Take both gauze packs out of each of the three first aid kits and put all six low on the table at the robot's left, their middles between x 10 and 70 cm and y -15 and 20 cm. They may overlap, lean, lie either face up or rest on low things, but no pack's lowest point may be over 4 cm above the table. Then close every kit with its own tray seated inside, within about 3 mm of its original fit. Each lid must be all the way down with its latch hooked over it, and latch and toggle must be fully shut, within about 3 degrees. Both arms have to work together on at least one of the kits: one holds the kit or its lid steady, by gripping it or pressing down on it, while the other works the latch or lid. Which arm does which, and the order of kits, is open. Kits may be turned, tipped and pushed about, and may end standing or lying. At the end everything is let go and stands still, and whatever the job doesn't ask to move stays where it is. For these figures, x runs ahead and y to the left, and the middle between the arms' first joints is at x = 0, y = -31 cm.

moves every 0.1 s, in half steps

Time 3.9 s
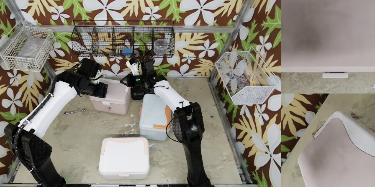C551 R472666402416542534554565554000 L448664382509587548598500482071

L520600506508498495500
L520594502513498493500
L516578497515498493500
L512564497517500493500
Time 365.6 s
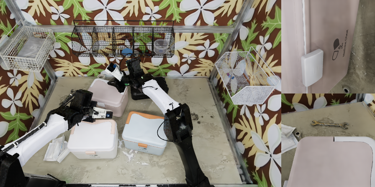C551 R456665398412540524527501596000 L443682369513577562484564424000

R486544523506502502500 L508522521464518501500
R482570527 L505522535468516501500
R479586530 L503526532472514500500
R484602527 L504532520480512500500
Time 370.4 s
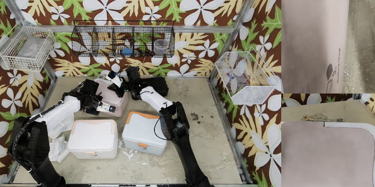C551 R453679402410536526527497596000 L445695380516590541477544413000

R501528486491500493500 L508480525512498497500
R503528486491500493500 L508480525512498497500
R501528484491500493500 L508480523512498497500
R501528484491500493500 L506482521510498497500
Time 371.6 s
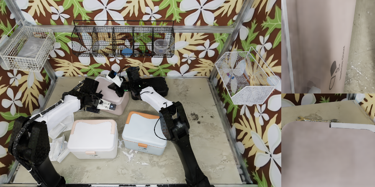C551 R454679404411535530530495595000 L445693383516588546477548415000

R500530474487494493500 L502498496
R500530474487494493500
R500530474487494493500
R500530474487494493500
R500530474487494493500
R500530474489494493500
R500530474487494493500
R500530474487494493500
R500530476487494493500 L501500492
R502532476487494493500 L499498488
R504530480485494493500 L494494475498500500500
R505530484483494491500 L489494463
R505516486483494491500 L485488461494500503500
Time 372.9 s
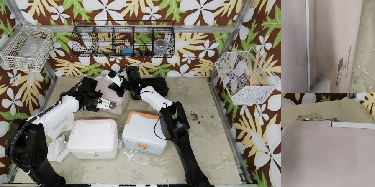C551 R454679404412537529530497595000 L446688383519584550479554418000

R505502488483494491500 L481492456487498507500
R505470484485496493500 L479496460487498509500
R504440480488496495500 L473502458487496511500
R501414482496496498500 L466512447495494512500
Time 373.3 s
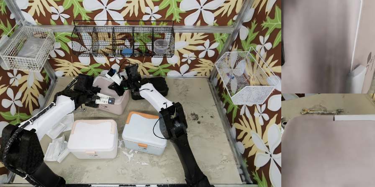C551 R454680403414545525530505595000 L447677386523576560482564426000

R497390486504496504500 L461518441505490512500
R493382493515496509500 L456542428501490514500
R490374499525494516500 L458562426495490516500
R490378505529494518500 L463578437482492519500
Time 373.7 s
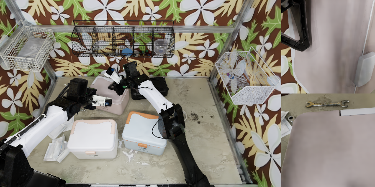C551 R455678401417551521531511595000 L445670382524565572486576437000

R489386507530494521500 L467588443472494520500
R489392509530494521500 L470590449468494521500
R489392507530494521500 L470594449466494521500
R489392507530494521500 L468596447464494521500
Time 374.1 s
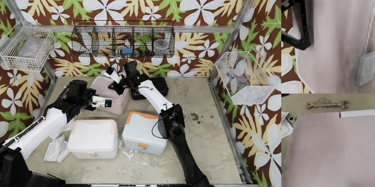C551 R455677401417551521531511595000 L445669382524563574486578439000

R489392507530494521500 L468594447464494521500
R489394507528494520500 L468594447464494521500
R491398507529494518500 L468594447464494521500
R494404505525496516500 L472586450466496519500
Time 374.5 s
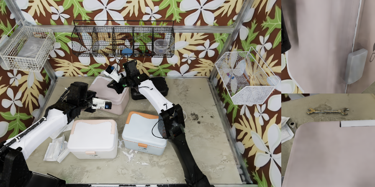C551 R454673402414547522529507596000 L444674380521566572485575436000

R496416504521498514500 L477568456471498516500
R500440502515500509500 L483550464475498512500
R500474502508500505500 L486538471479500508500
R502508504 L492530477483500507500
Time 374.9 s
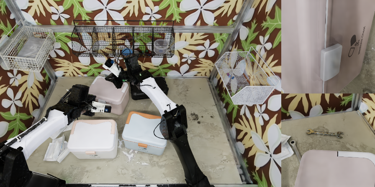C551 R453660402411538526527498596000 L442679377517572567483569430000

R502530504494502496500 L495522484488500505500
R502536504492502495500 L497516490492500503500
R502534504492502495500 L498510496
R502534504492502495500 L500504500
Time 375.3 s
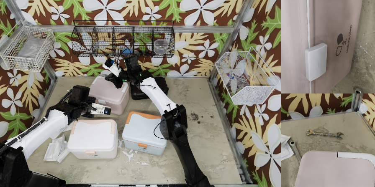C551 R453660402411538526527498596000 L441681375516575564481566427000

R502532504492502495500
R502530504492502495500
R500530504492502495500 L502496504
R500528502494502496500 L502496504
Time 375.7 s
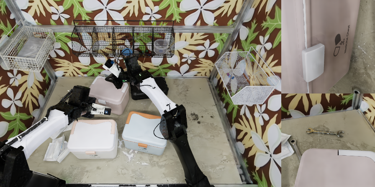C551 R453662402411539525527500596000 L441681374515576563481565427000

R500520504 L502496504
R500506502 L502496504
L502494504
R500494502 L502494504
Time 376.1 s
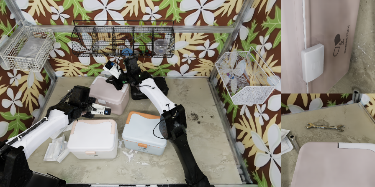C551 R453665402412541525528501596000 L441682374515576563481565426000

R500490500 L502494504
R500490500 L502496504
R500490500 L502496504
R500490500 L502494502
R500490500 L502496502
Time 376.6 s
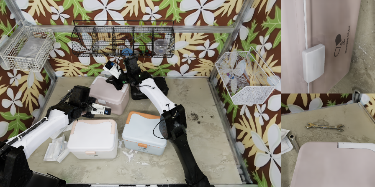C551 R453665402412541525528501596000 L441681375515576564481566427000

R500490500 L500496502
R500490500 L500496502
R500490500
R500492500
R500490502 L496500480490490495500
R498488502 L491504459481480490500
R504488494504500502500 L489492417467460483500
R511490489504500500500 L488476379458446478500
